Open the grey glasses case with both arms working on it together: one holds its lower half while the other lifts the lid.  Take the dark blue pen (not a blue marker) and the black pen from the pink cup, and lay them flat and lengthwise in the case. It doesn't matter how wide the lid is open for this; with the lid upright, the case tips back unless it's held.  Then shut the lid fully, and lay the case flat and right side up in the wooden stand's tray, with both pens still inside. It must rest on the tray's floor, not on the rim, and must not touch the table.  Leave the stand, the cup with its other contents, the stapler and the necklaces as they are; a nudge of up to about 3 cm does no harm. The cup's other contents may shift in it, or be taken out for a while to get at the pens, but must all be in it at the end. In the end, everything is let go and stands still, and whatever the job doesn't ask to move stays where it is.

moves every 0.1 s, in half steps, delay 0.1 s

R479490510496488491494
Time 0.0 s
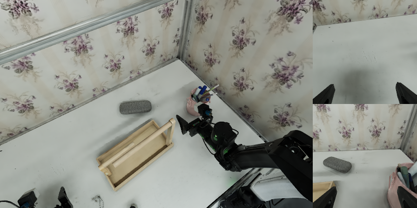C558 R532657338448515584585502552097 L405667259457549576589506546096

R459482519492476483494
R441474529491466477494
R432480528489458472500
R429510519484454466500
R428530513480452464500
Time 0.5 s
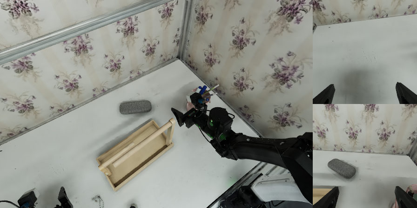C558 R522649346437522575576496565089 L405667259457549576589506546096

R427546510479452463500
R430552510479452463500
R431552508480452464500
R431550508481452467500
R432552506483452468500
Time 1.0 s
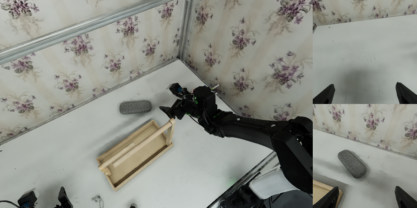C558 R507655352426542553554490583089 L405667259457549576589506546096

R433556505483452468500
R433558500482450469500
R436558500482450469500
R435556494480450468500
R434556489480448468500
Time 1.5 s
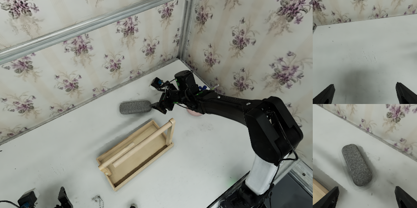C558 R494662360425559530530490595089 L405667259457549576589506546096

R456546477482460477500
R465546473481462478500
R472546473481466478500
R463540484484466480500
R476534475485474486500
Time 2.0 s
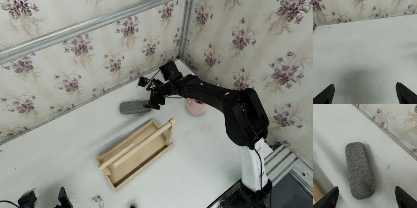C558 R485668363429569513510492599089 L405667259457549576589506546096

R483532468483476487500
R485528471484478488500
R480524480488478490500
R483524478487480491500
R484526473485480490500
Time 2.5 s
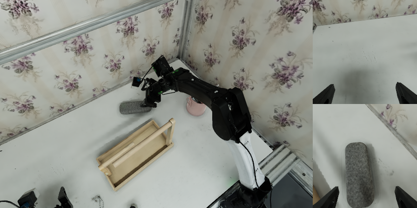C558 R481670364432574504500495600089 L405667259457549576589506546096

R486526474485482490500
R485524476485482490500
R489524472485484493500
R494520468485486493500
R500518467486490496500
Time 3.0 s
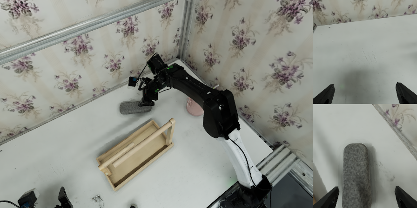C558 R479672365436577498494497600089 L405667259457549576589506546096

R498514470488490497500
R496512473489492498500
R494510475491492499500
R495510478493494500500
R495508485494496501500
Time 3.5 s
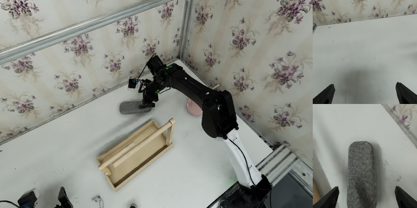C558 R478673362437577494491501600089 L405667259457549576589506546096

R498506492
R502506497
R503508499
R503508499
R504506500
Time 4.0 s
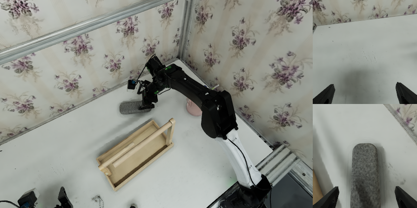C558 R478674361436577492490502599089 L405667259457549576589506546096

R502504501
hold
R500498504
R500498504
R500498504
R500498504
R500498504
R501498503
R500496504
R501498503
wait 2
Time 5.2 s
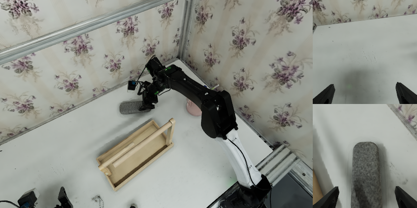C558 R478674361436577492490502599089 L405667259457549576589506546096

hold
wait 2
R490516496
R480532494
R482532495
R478540493
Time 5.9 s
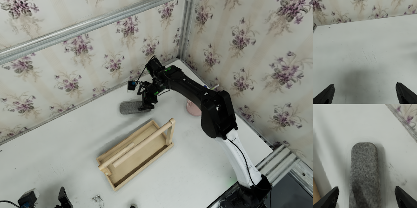C558 R476677361436576492490501599089 L405667259457549576589506546096

R479542492
R483540494
R487534494
R490530496
R494528498
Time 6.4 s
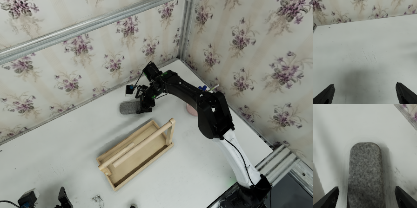C558 R474681360435576492489502599089 L405667259457549576589506546096

R495528497
R495532497
R495532497
R495528497
R498522496
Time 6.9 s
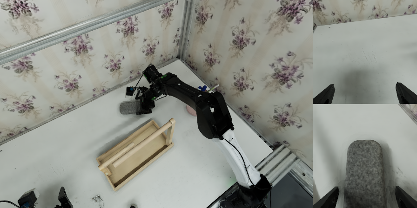C558 R474685361435576492490501599089 L405667259457549576589506546096

R496516495
R496512495
R496512495
R496512495
R498512496
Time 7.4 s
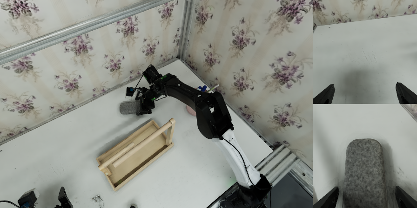C558 R474685360435576492490501599089 L405667259457549576589506546096

R499510497
R501504498
R502500501
hold
R501496503
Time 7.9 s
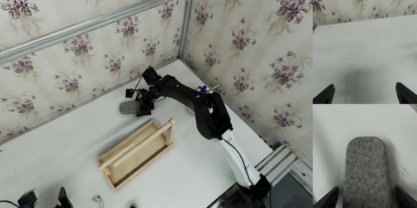C558 R474687360437577492490502599089 L405667259457549576589506546096

R500496500
R500496500
R502496501
R499496502
R499496502
R499496502
R499496502
R499496502
R499496502
R499496502
R499496502
R499496502
R499496502
R500496500
R500496500500498500495
R500496500500498500495
R500498500500498500490
R501506498498498499490
R505510496498498499490
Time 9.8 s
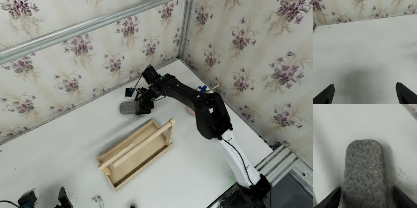C558 R473686360436577493490502600077 L405667259457549576589506546096

R504508498498498499490
R501506498498498499490
R501506498498500499490
R500504500500500500490
R500502500500500500490
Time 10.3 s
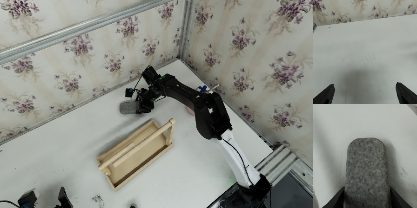C558 R474686360437577492490502599065 L405667259457549576589506546096

R500502500500500500495
R500502500500500500495
R500502500500500500495
R500502500500500500505
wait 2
R504480498 L530498505501512498495
R508460495 L560494510501522498495
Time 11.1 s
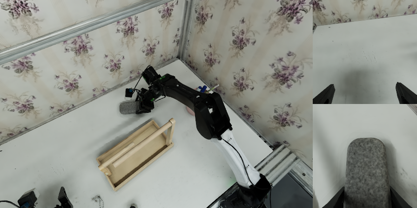C558 R474686360437577492490502599065 L406667259458549576589506546094

R510444492 L582492512502530497500
R531430477 L591488513502534497500
R551418464502502501500 L588490511502536497500
R565406454503504502500 L589496509500536496500
R546406477510504506500 L568500505499528497500
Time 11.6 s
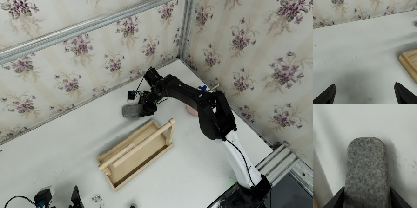C558 R481685352441580486490509599065 L421666262473549583596504528092

R542404494517504511500 L566500504499528497500
R546412494517504511500 L569500504499530497500
R565420480513504509500 L581500504501536498500
R550424489513502509500 L565500501501530498500
R550424492515502510500 L565500501501530498500
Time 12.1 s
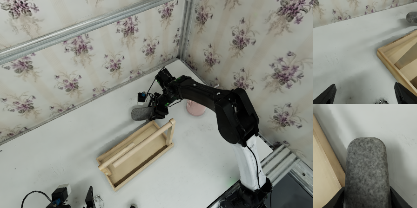C558 R493678346440580489493508599065 L433666264489549586599502512092

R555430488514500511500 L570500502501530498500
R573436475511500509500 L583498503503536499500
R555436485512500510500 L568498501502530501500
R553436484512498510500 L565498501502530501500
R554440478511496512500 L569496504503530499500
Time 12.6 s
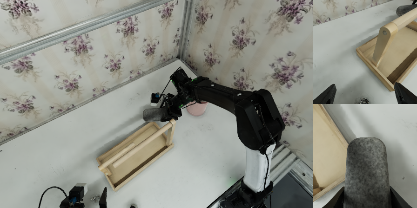C558 R507674343440580493495506600065 L445666265503549587600502495092

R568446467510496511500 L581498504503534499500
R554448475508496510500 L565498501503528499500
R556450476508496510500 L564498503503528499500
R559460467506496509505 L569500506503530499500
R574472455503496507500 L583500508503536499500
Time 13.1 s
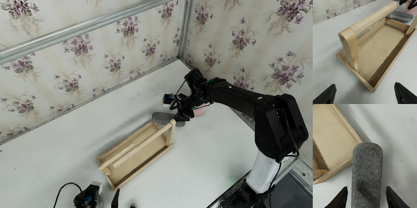C558 R519670339438578494494503600059 L458667265518549585598501478092

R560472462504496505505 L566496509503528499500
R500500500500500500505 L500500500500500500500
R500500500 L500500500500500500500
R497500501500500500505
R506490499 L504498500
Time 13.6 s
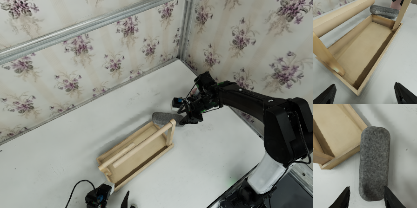C558 R525672337438579494494503600052 L464669265525551582596500470092

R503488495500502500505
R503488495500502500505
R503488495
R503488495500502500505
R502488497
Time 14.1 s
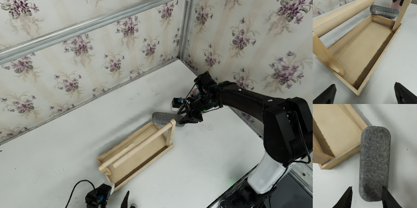C558 R525671336438579494494503600044 L464669265525551582596500470092

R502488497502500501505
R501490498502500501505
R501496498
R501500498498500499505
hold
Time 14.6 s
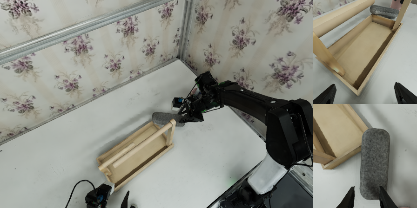C558 R525670336438578494494502600037 L464669265525551582596500470092

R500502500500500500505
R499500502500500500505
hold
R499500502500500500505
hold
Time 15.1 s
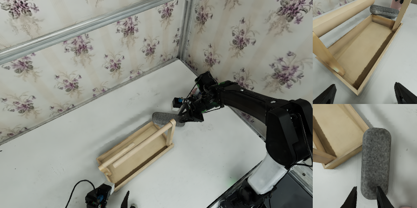C558 R525670336438579494494503600030 L464669265525551582596500470092

R499500502500500500505
R499500502500500500505
hold
R499500502500500500505
hold
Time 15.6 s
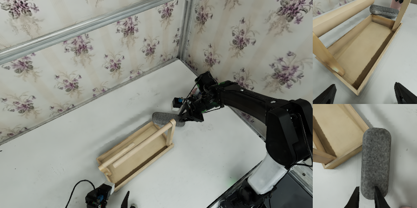C558 R525670336438579494494503600021 L464669265526551582595500470092

R499500502500500500505
R499500502500500500505
hold
R499500502500500500505
hold
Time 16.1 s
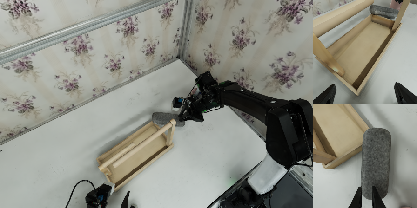C558 R525670336438579494494503600015 L464669265526551582595500470092

R499500502500500500505
R499500502500500500505
hold
R500502500500500500505
hold
